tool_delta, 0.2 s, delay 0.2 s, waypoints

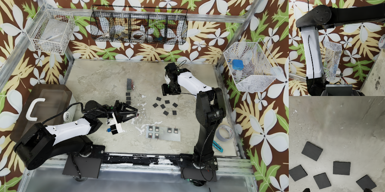R 165 841 533, -8 98 16, 99 6 15, 54. L -29 653 312, 98 -17 -9, 14 95 -28, 22. Camera 926, 1 85 52, 100 -2 0

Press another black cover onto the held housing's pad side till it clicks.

R500504504496498502499 L500500500500500500487
